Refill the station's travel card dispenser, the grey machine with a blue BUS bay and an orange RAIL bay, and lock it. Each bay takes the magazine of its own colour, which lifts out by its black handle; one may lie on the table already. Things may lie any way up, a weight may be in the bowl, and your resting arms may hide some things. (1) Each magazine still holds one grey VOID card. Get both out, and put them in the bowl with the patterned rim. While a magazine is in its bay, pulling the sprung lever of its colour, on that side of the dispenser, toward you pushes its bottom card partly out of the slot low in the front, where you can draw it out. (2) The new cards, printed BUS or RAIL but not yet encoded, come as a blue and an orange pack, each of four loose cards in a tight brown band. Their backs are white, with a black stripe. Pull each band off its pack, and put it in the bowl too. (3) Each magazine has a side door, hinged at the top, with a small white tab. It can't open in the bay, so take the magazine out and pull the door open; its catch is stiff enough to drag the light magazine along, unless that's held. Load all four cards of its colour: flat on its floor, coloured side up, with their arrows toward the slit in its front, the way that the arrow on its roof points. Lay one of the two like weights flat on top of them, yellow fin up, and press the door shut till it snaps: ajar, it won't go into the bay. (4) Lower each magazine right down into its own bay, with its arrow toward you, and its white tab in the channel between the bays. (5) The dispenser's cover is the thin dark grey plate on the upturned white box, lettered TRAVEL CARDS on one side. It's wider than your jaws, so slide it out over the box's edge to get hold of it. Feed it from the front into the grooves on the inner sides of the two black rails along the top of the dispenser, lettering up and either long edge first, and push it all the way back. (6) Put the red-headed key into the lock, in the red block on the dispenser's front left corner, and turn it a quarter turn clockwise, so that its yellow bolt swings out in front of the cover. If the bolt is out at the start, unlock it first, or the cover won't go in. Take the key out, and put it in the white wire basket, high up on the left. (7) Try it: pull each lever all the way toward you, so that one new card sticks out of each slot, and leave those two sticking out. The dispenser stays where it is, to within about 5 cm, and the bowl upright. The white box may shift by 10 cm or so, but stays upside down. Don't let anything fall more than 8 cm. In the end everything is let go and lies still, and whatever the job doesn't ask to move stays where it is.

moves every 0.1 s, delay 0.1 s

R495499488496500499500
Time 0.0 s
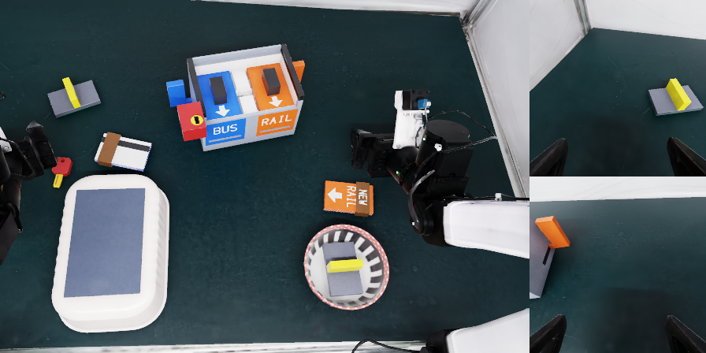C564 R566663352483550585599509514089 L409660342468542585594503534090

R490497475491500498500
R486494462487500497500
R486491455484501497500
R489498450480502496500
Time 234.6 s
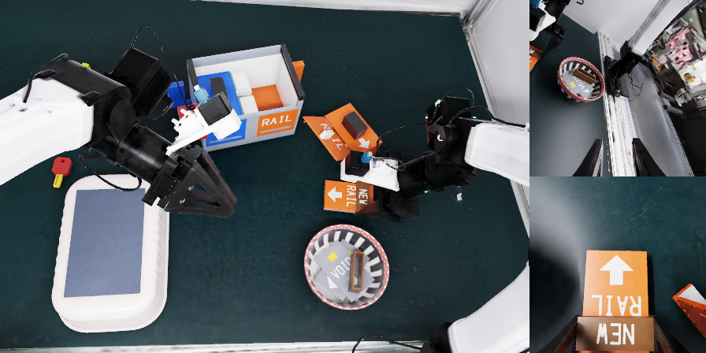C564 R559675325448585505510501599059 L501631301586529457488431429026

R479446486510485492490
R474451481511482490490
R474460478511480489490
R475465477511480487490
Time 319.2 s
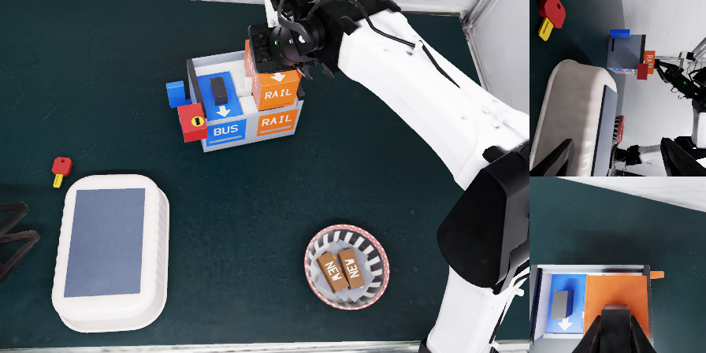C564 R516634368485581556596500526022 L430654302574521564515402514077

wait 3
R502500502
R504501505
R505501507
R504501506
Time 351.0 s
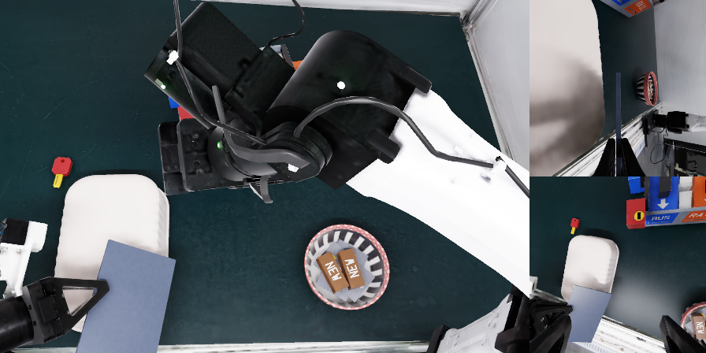C564 R498609306467589531592524530080 L464651276573552544560420494004

R522490481498487499500 L526471511518492500496
R517495483497489498500 L528467508518497497496
R514497487497493499500 L530465511517495495496
R510498489498495499500 L531460516518492493496
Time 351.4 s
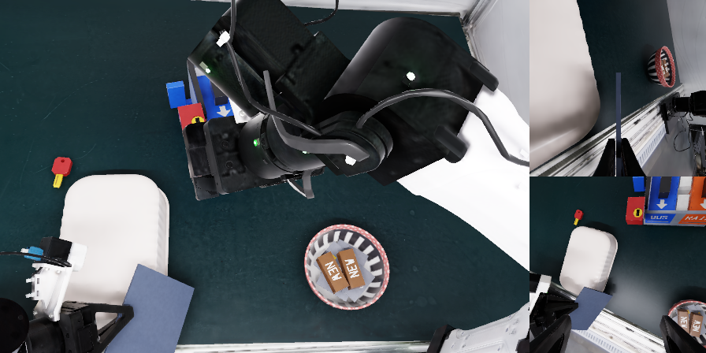C564 R501607304466590528590523537080 L468653274567559546571431485004

R508498490498496500500 L543458506519500493496
R507498491499497500500 L549455502519503491497
R507497491499497501500 L550451504518502489496
R507497492 L552450503518503488496
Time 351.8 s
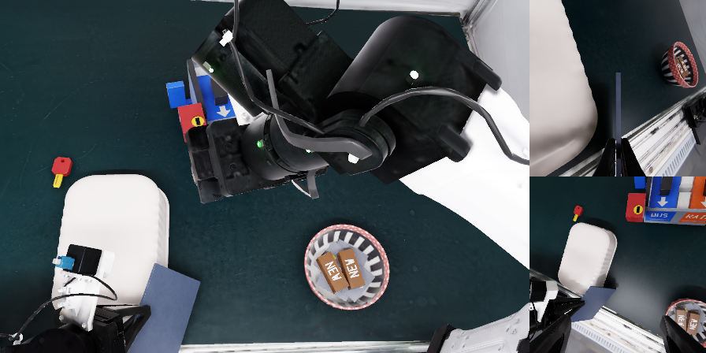C564 R502607303466590527590523538080 L477655273558562553581450470004

R506498493 L553452500517506489496
R504499496 L552456499516506491496
R502502498 L546460499514506491496
R500503499 L541463499511506491496
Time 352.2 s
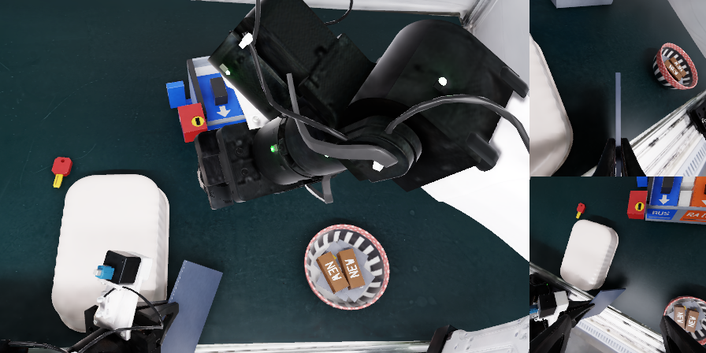C564 R503606302464590526589524540080 L486652274556559558583461460004

R500502500 L536468499509506491496
L533471498509506493496
L534473496509506494496
L533475496508507495496
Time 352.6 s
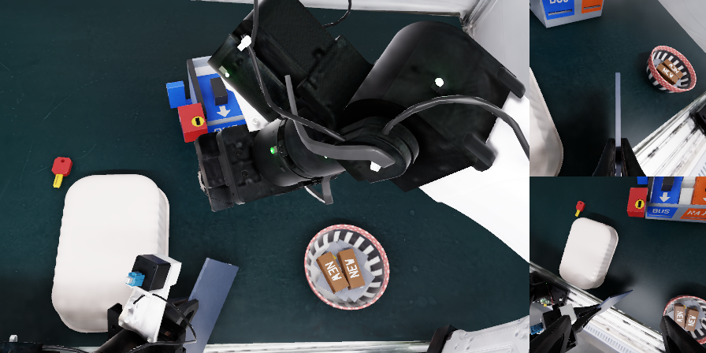C564 R503607301465590525589524540080 L491650274555556562583470453004

L532477497508506495496
L530478498507506496496
L530479497508506496496
L529481498508506497496
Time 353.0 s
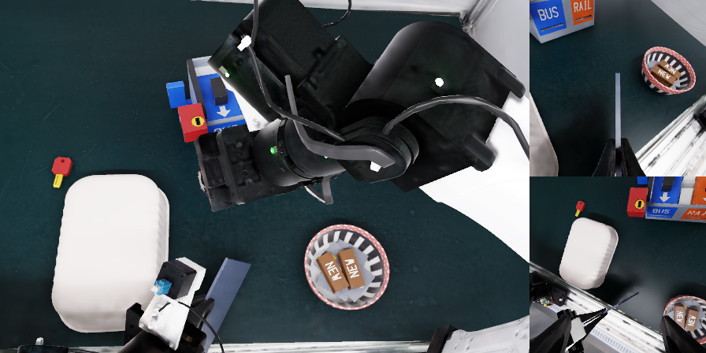C564 R503607301465590525589524540080 L496649275553554565583480448004

L529481498508506497496
L528482499507506498496
L527483499507506499496
L526484499508506499496
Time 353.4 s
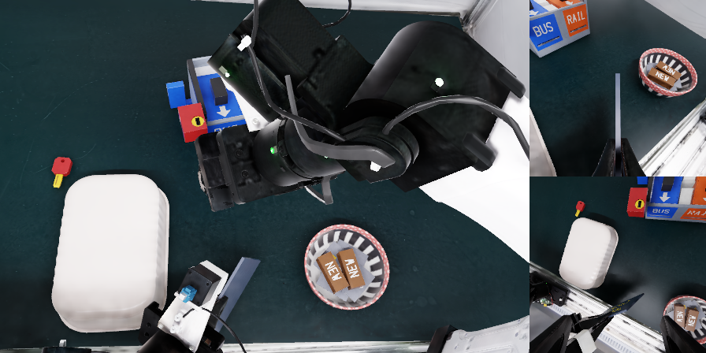C564 R503607301465590525589524540080 L500649276551553568583491445004

L524483498505506496496
L523482499505505495496
L523482501505504495496
L523482502505503495496
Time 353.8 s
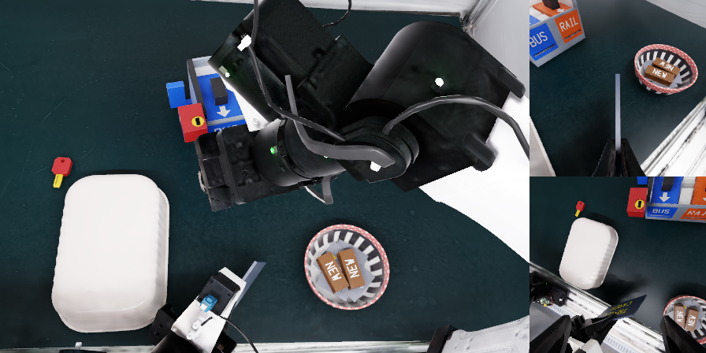C564 R503607301465590525589524540080 L503649275552552568580499440004

L522482503506503496496
L521482505507502496496
L520482505507502496496
L518482505505501494496
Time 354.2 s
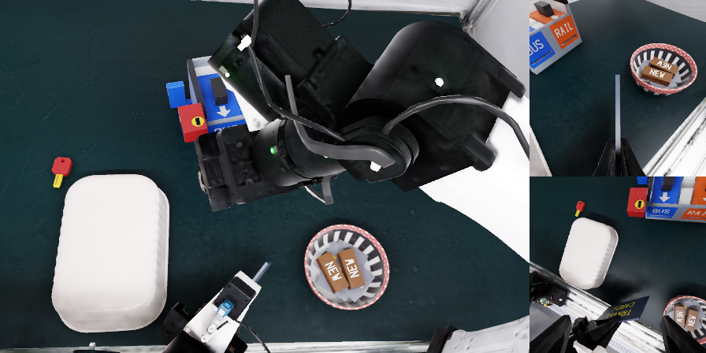C564 R503607301465590525589524540080 L505649276550551569579506438004

L516482502503501493496
L515482501500502491496
L516482499499502490496
L516482499498502490496
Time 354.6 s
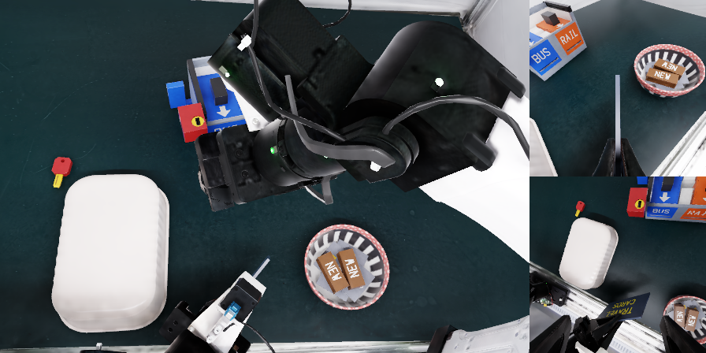C564 R503607301465590525589524540080 L505649277549550572579511439004

L517482498498502489496
L517483498498502489496
L516484497498502490496
L513487497498502492496
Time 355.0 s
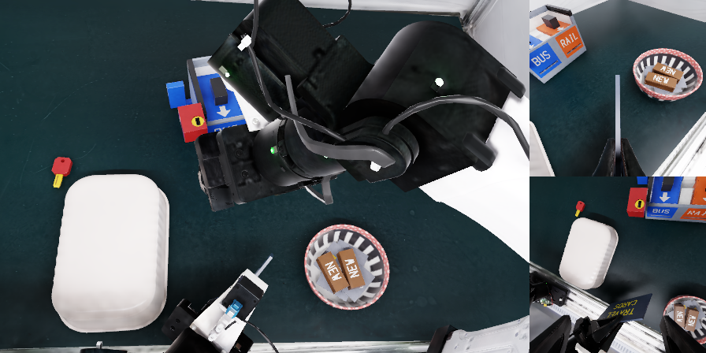C564 R503607301465590525589524540080 L507647277551548571579508439004

L508492498498502494496
L504496498499501497496
hold
hold
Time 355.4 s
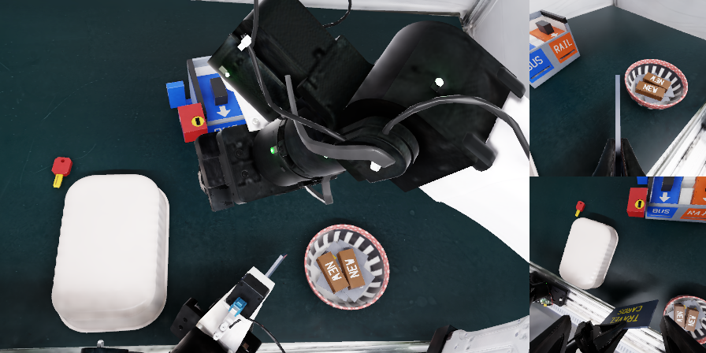C564 R503607301465590525589524540080 L510645277554546570578503438004

hold
L502500502502500502496
L505500504505501504496
L508500506507501506496
L509501508509501508496
L509501509510500509496
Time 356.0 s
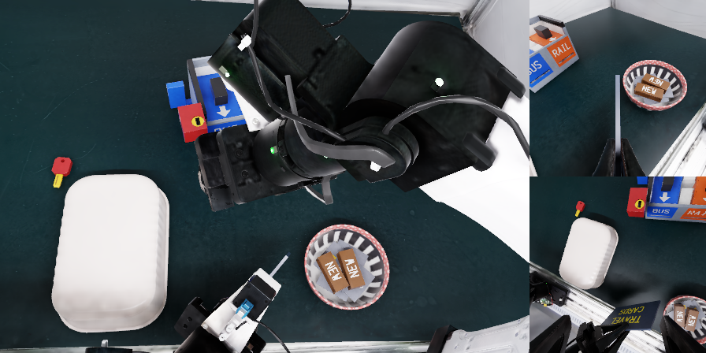C564 R503607301465590525589524540080 L512645277554546570576508436004

L508500510511500509496
L507500511512500509496
L507500512512500509496
L506499512512499509496
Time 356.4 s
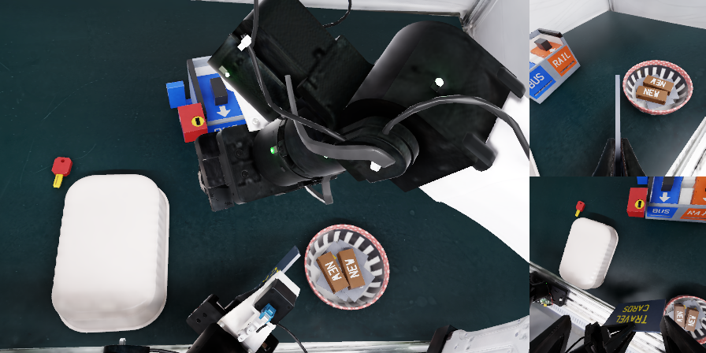C564 R503607301465590525589524540080 L515646279552544573573520435004

L507498512511499509496
L507498512511499509496
L506499513511499509496
L505500513512499510496
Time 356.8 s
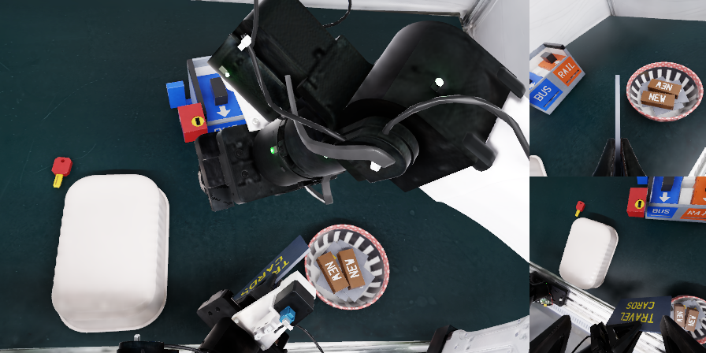C564 R503607301465590525589524540080 L517645282550541576571532437004

L505500513512499510496
L506499513512499509496
L506499513511500509496
L506499514511499509496
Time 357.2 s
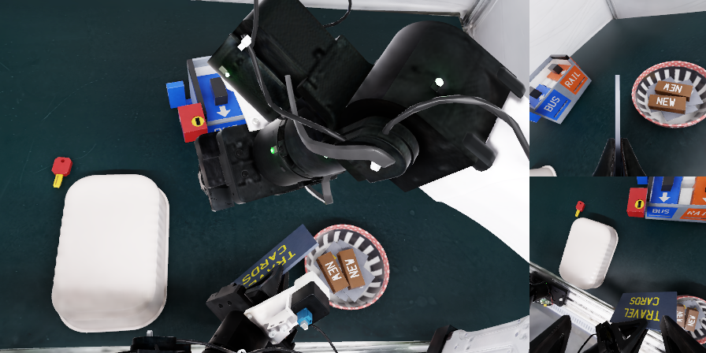C564 R503607301465590525589524540080 L519645285548538579566544439004

L505499514511499509496
L506499514511499509496
L505500513511499509496
L505499514511499509496
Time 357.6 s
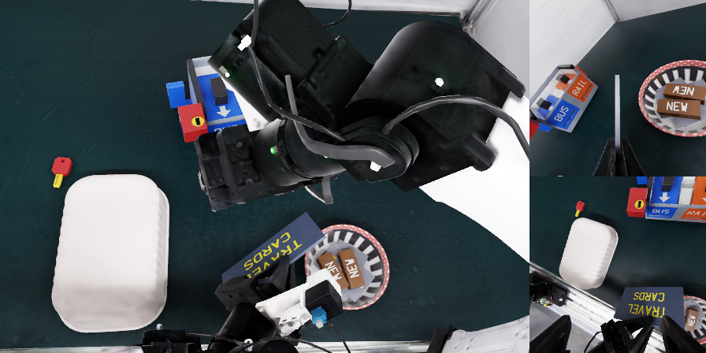C564 R503607301465590525589524540080 L521645289546534582561554443004

L505499514511499509496
L505499515511499510496
L506499516512500510496
L508498522515500513496
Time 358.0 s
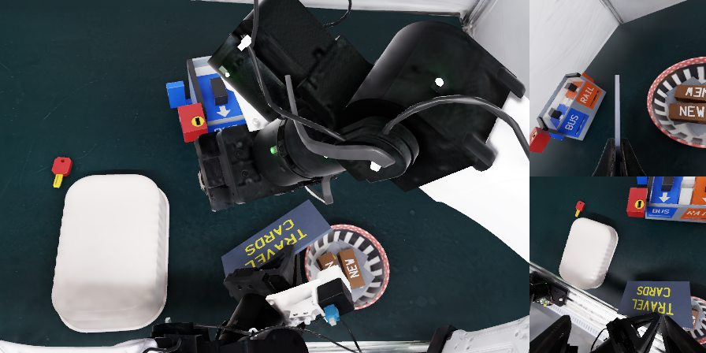C564 R503607301465590525589524540080 L523645292544531585555565448004

L509498527518500516496
L510497532521500518496
L510495533522501519496
L509493534522501519496
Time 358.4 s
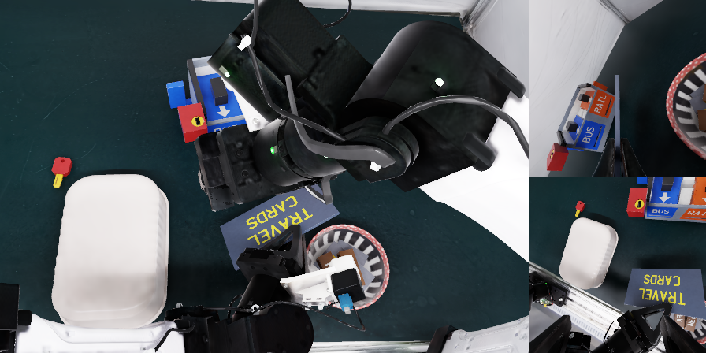C564 R503607301465590525589524540080 L525646302540523589542582460004

L510490534522501519496
L510489535522502519496
L510491535522503519496
L509492534520503519496
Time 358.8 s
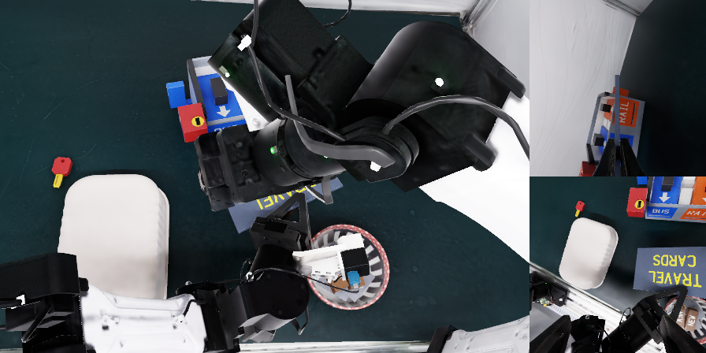C564 R503607301465590525589524540080 L526644314535512593524595478004

L508493532519503518496
L506494528517504516496
L504496525516504514496
L503499515511504510496
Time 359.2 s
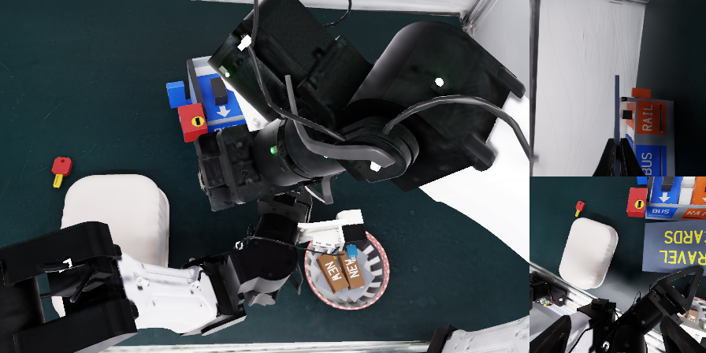C564 R503607301465590525589524540080 L526643325534504594507600494004

L500505507507504506497
L498508501504504502496
L495513499502503501496
L493518498501503502497
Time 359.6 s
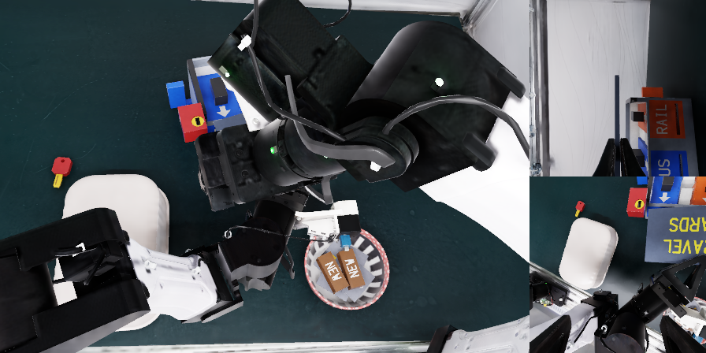C564 R503607301465590525589524540080 L526642327536499593503600500004

L493521500500502502496
L496520501
L498519501
L498520500
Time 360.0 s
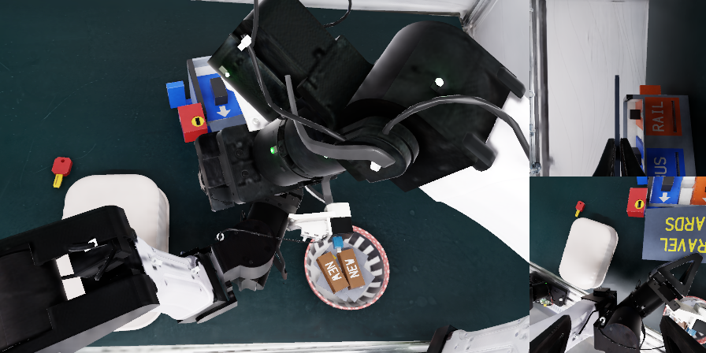C564 R503607301465590525589524540080 L524645328535499593502600500004

L498518500
L498516500
L498513499
L499511498
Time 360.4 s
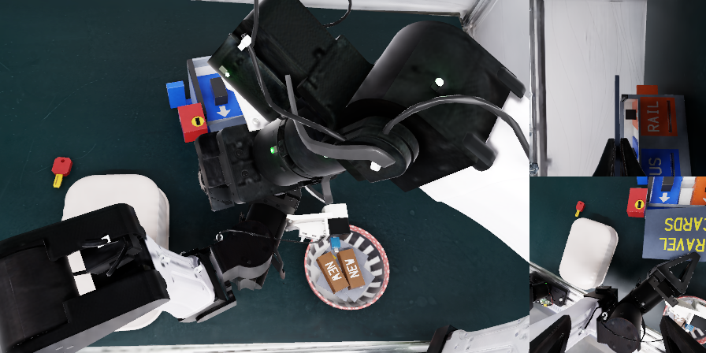C564 R503607301465590525589524540080 L524647328536499593502600501004

L499511498
L499512498
L499512498
L498511498
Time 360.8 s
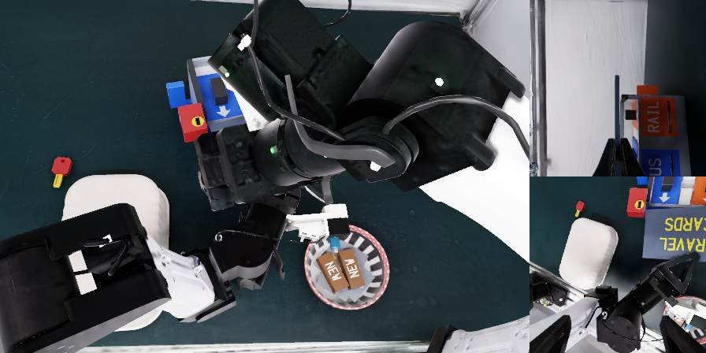C564 R503607301465590525589524540080 L524648328536499593502600501004

L499508499
L499502500
hold
hold
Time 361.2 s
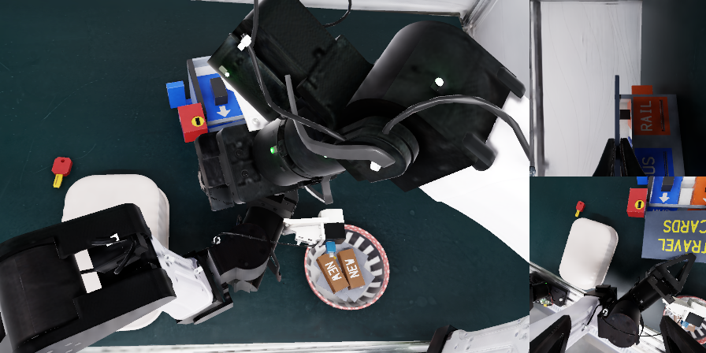C564 R503607301465590525589524540080 L523650328537500593501600500004

hold
hold
L498500500500501500496
L496501501499503501496
L494501502499505501496
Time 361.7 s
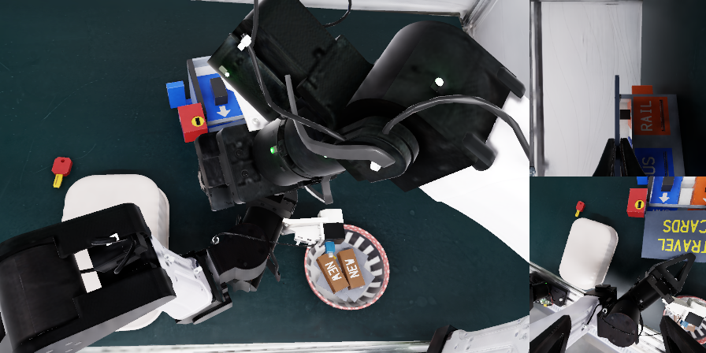C564 R503607301465590525589524540080 L523651328538501592500600499004

L494498503499506501496
L497493502500504499496
L499488501501502497496
L501484500501501496496
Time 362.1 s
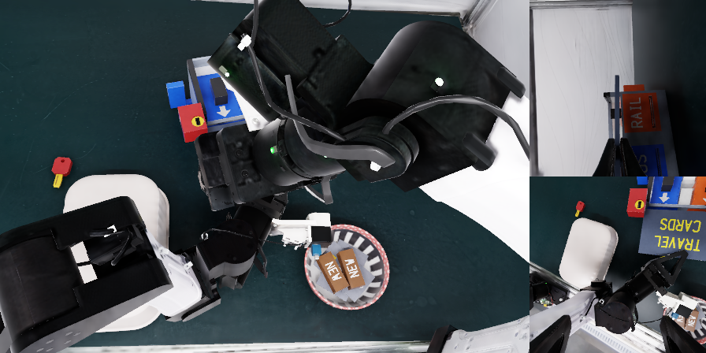C564 R503607301465590525589524540080 L521654329542504591496600497004

L502484499501501496496
L502484499501501496496
L501484499501500496496
L501486500501500497496
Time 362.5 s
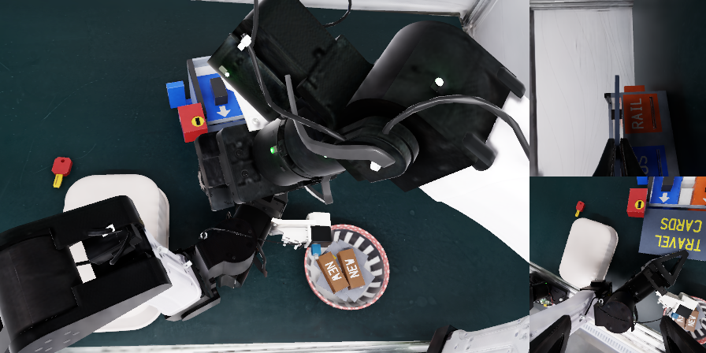C564 R503607301465590525589524540080 L521653329543503590498600498004

L500491500
L500498500
hold
L500503500
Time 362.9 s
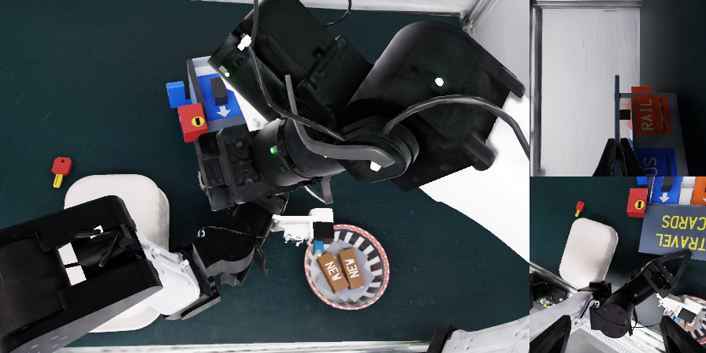C564 R503607301465590525589524540080 L521650329543501590500600499004

L500503500
L500502500
L500502500
hold
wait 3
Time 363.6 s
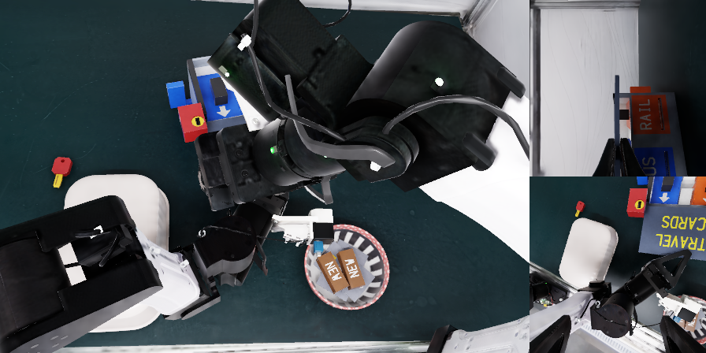C564 R503607301465590525589524540080 L521650329543502590499600498004

L499500503501501499496
L499499506
L499499505
L499499506
L500499507
L499499507
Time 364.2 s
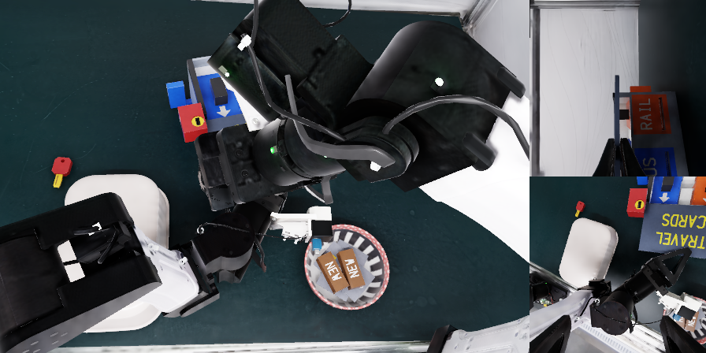C564 R503607301465590525589524540080 L520650330543502590499600498004

L498499507
L497499506
L496499505
L497499506501499499496
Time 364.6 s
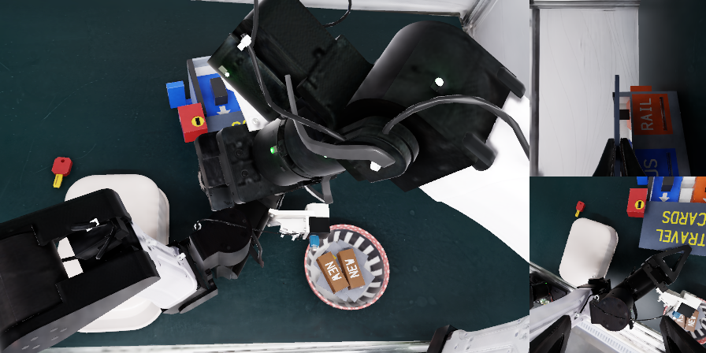C564 R503607301465590525589524540080 L520650331544502590499600498004

L497499507501498499496
L497499509501497499496
L498499512501496499496
L499499514501496499496
L499499517501495499496
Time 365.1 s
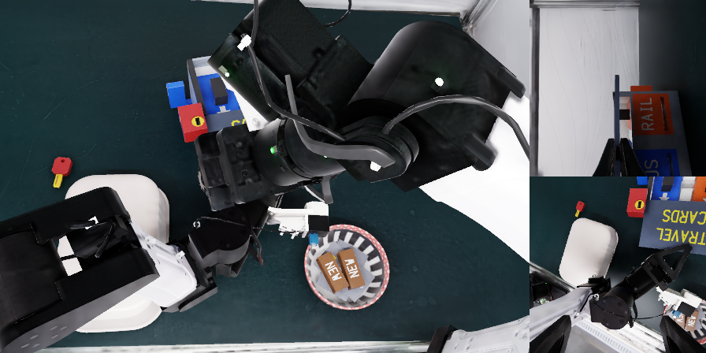C564 R503607302465590525589524540080 L520650332543502590500600498004

L498500517501496499496
L498500519501496500496
L497501520501496500496
L496501522502496501496
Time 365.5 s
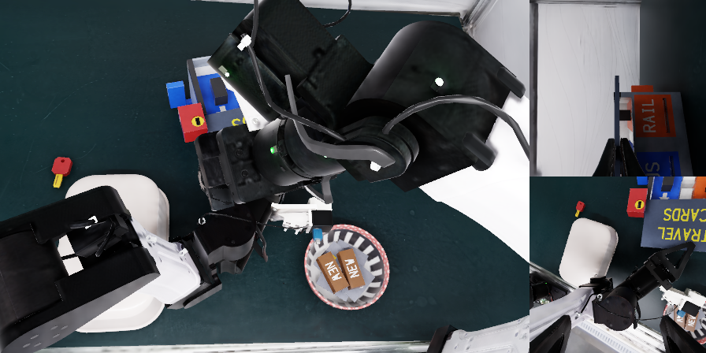C564 R503607302465590525589524540080 L521649333542502591501600497004

L495501523502496501496
L494502523502496501496
L494502524502497501496
L492502525502497501496
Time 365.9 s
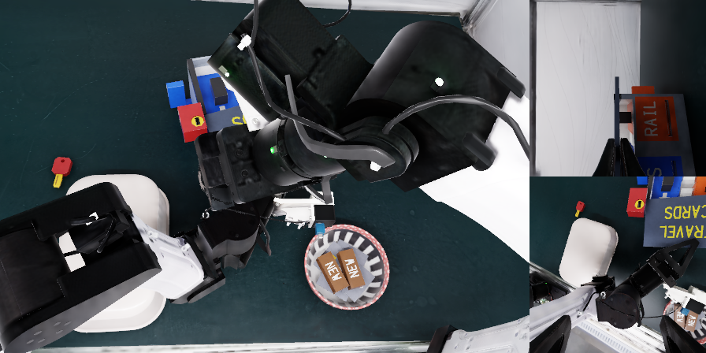C564 R503607302465590525589524540080 L521649335541502591501600497004

L491501526502497500496
L491501525502496500496
L500500500500500500496
L500500500
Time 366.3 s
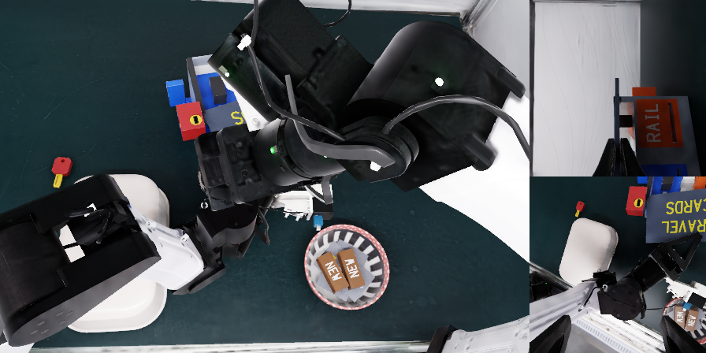C564 R503607302465590525589524540080 L521650338543502590501600497004

hold
L497500502
L497500504
L496500507
L496500507
L496500509
L495500512
L494500513
L493500516
L492500518
L500500500500500500496
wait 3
L498500504
L497500507
L497500508
L496500511
L495500513
L495500514500499500496
L494500517
L493500520
L492500521
L491500523501498500496
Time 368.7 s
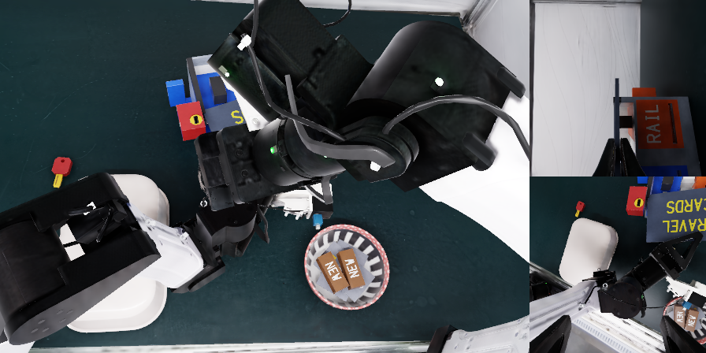C564 R503607302465590525589524540080 L521650339544502590501600497004

L500500500500500500496
hold
hold
hold
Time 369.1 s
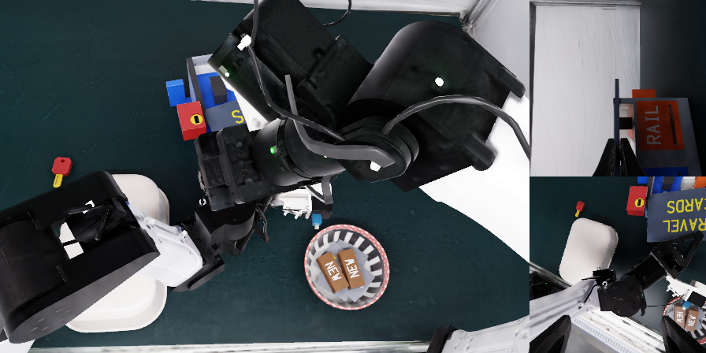C564 R503607302465590525589524540080 L522650339545502589500600497004

L498500504
L497500507
L497500508
L496500511
L495500514
L494500515
L493500518500498500496
L500500500500500500496
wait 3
L500501499501502500496
L499502497503503501496
L498502495503505501496
L498502492503507501496
L498501492502508501496
L498501492502508501496
L499500493502508501496
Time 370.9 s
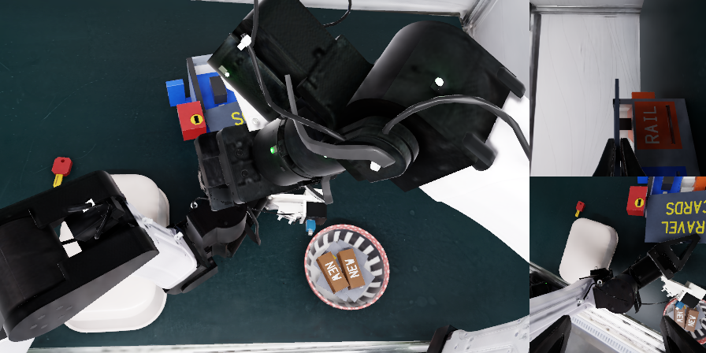C564 R503607302465590525589524540080 L521650337550501586500600498004

L500500493502507501496
L500500495501506501496
L501500496501504501496
L501500496501503501496
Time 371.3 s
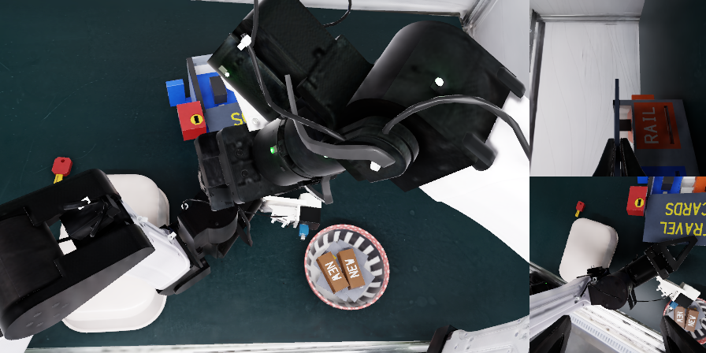C564 R503607302465590525589524540080 L520650336554501584500600499004

L502500496
L502500496
L502500497
L502499498
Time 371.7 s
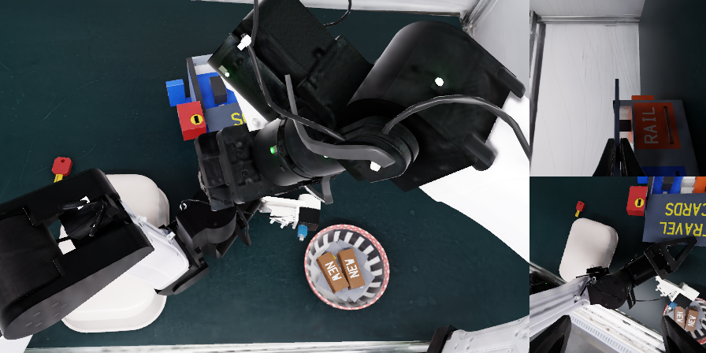C564 R503607302465590525589524540080 L520650336555501584500600499004

L501499498
hold
hold
hold
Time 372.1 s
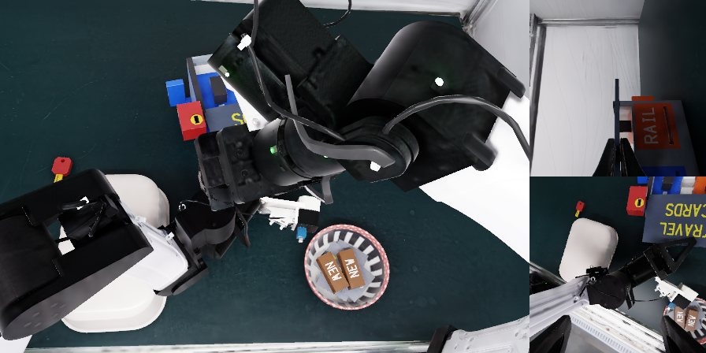C564 R503607302465590525589524540080 L520650335555501583499600500004

hold
L501499500500501499496
L500499500500502499496
L500499501500503499496
L500499502500504499496
L499500503500504499496
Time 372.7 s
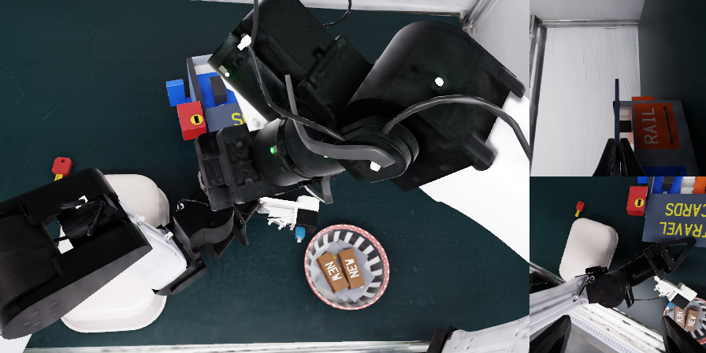C564 R503607302465590525589524540080 L520650335557501582499600500004

L499499504500503499496
L500499505
L500499507
L500499509
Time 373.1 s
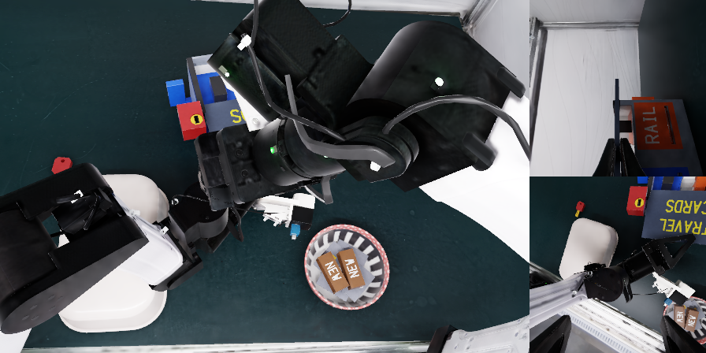C564 R503607302465590525589524540080 L519650337558501581499600500004

L499499510
L500499510
L500499512
L500499513
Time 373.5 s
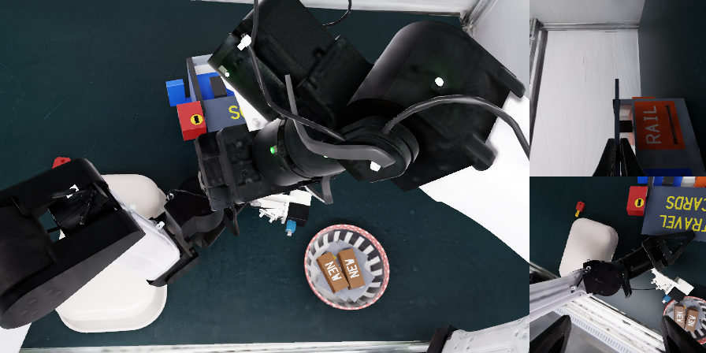C564 R503607302465590525589524540080 L518650338560501580499600500004

L500499513
L500499513
L500500514
L500500513
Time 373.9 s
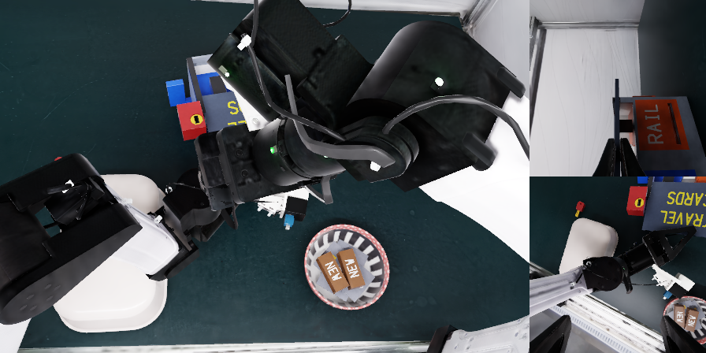C564 R503607302465590525589524540080 L518650341560501580500600499004

L500500514
L500500514
L500500514
L499500515
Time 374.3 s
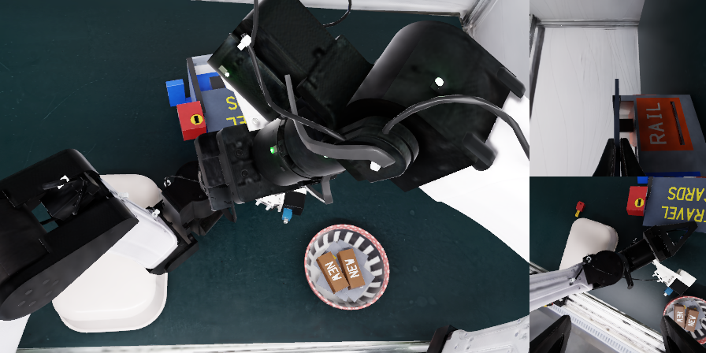C564 R503607302465590525589524540080 L517650343560502580500600498004

L499500515
L499500516
L499501516
L500501516502498500496
